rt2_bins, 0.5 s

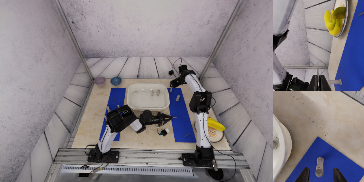R 588 -221 88, 39 29 -88, 58 -82 -1, 33. L 235 -145 122, 17 -99 -1, -1 1 -100, 2. Camera -157 50 862, 65 6 -76, 4 -100 -4

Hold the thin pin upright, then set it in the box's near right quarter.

0 123 126 120 128 127 156 157 128 128 128 128 128 128 255
